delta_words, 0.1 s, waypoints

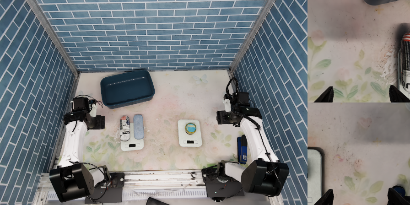R 374 833 396, 3 93 36, 100 -4 3, 68. L -321 837 369, -2 94 33, 100 0 4, 69. Camera 980, -1 86 51, 100 1 0

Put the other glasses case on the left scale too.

R left 2 down 3 away 2 tipnear 1 ccw 1 tipleft 2 close 1 L left 1 up 1 tipaway 1 close 1
